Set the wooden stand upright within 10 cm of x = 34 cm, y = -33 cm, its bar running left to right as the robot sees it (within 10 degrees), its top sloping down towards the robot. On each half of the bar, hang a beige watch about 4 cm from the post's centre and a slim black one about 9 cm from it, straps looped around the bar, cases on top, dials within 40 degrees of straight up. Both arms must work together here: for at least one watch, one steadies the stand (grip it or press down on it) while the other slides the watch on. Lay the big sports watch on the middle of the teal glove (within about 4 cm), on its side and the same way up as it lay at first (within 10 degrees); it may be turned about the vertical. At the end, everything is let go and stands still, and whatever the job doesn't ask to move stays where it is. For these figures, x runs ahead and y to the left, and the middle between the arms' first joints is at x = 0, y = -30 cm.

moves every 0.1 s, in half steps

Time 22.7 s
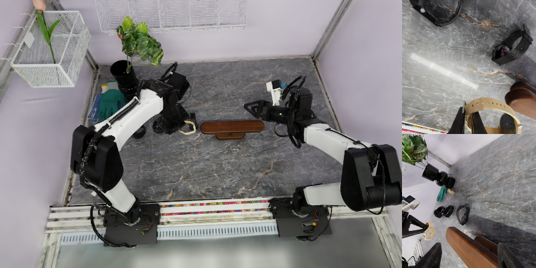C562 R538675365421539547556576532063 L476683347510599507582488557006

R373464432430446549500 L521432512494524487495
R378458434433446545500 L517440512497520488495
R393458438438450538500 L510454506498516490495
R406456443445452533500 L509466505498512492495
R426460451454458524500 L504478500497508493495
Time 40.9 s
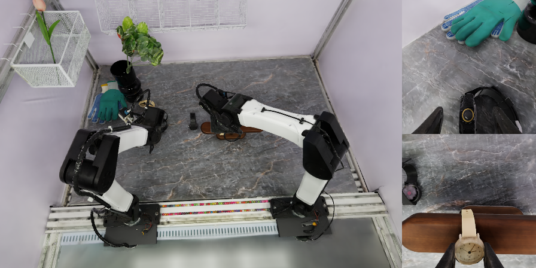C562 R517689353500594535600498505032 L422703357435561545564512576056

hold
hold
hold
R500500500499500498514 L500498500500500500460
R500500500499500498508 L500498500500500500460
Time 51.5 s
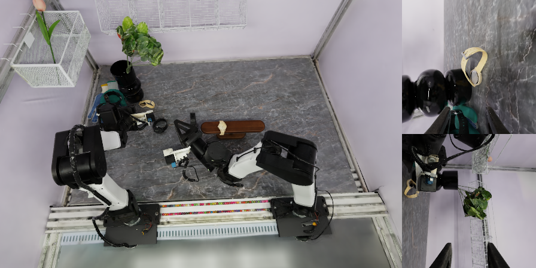C562 R474665343433484572507401485040 L425699381515550585506585448039

L547488500517544527500
L538486502516536519500
L531484501514526511500
L527486501511518504500
L522486500509514500500
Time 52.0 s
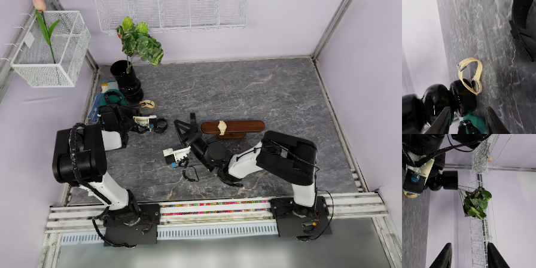C562 R474665343433484572507401485040 L428700381521549585490587452039

L521486501508512498500
L520486499507510497500
L520486499505510497500
L516488501505508497500
L512488501504506498500
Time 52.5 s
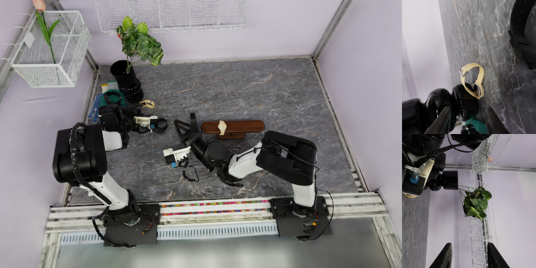C562 R474665343433484572507401485040 L430699381525547585489588454039

L505490502
L503494501
L500494500
L498494501
L498494501
L498494501
L498494501
L498494501
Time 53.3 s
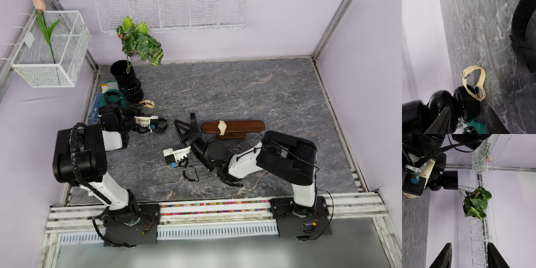C562 R474665343433484572507401485040 L431698381526546585488589455039

L498496501
hold
hold
hold
L499504507500498500486
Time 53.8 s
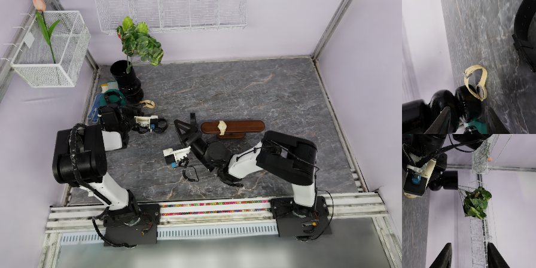C562 R474665343433484572507401485040 L431698381526546585488589455039

L502506513500498500486
L506514531500498500491
L505520548
L505526562500494500500
L502528561500490500500
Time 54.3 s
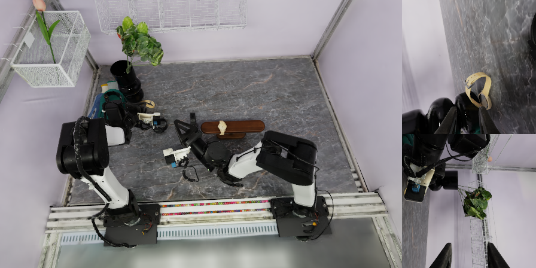C562 R474665343433484572507401485040 L433699386527546584487589456025

L502526555500490500500
L500524551501490497500
L496520544501490497500
L496520537501490497500
L496516529499492498500
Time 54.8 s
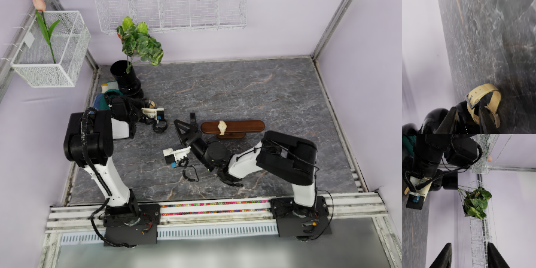C562 R474665343433484572507401485040 L435703394525546585487589456025

L495514522499492498500
L494514516499492498500
L494516512498494496500
L494518510498494496500
L494516510
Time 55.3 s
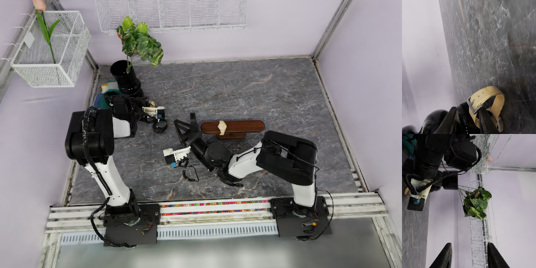C562 R474665343433484572507401485040 L435703395524546585488589456025

L494514510
L494510507
L496504506
L498498505
hold
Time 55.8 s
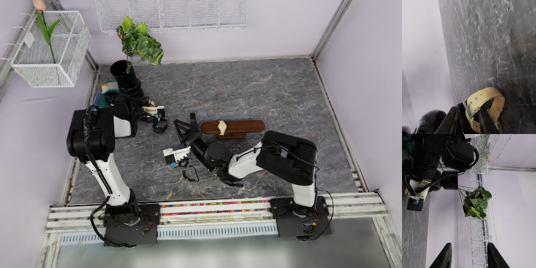C562 R474665343433484572507401485040 L434704397523546586490589455025

hold
L501504497
L501504497
hold
L501504497
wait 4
R472508493500500500522 L501502497498502501476
R444514485499500498522 L501502497498502501476
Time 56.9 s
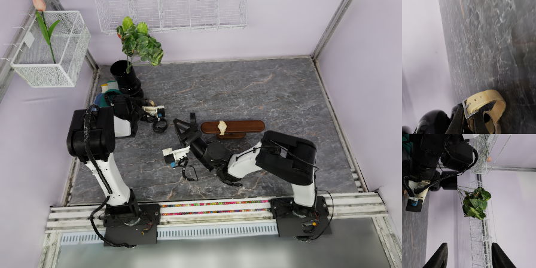C562 R474665344433484572508401485049 L434704397523546586490589455009

R410526474499500498512 L501502497498500501492
R393540462
R415542470498502492500 L501492497
R442540481500506491500 L501482497
R478528495500508491500 L502460495496498500498
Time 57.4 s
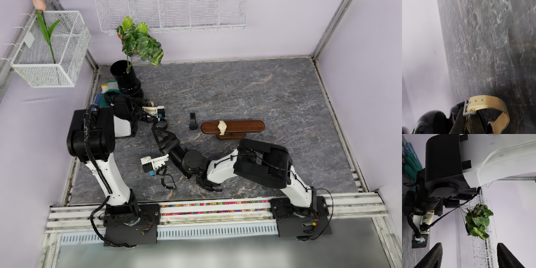C562 R455668338431482571511402485061 L434705397523547586490588454004

R495520503500506491500 L504436494492496497498
R500518500498504492500 L508418485481484493498
R499516498499502494500 L512412479470474488498
R501514497499502494500 L513426463458466487498
R501514497499502494500 L509446449447460486498
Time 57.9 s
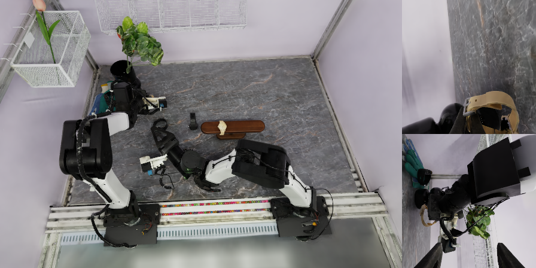C562 R455669338433482572510402485061 L438692395519554582497584445004

R498514496499502494500 L504464434440454486498
R498512496 L501470424437452488498
R498508496 L499468414438452490498
R499506498 L499460410438452492498
R500504500 L498454403439450493498
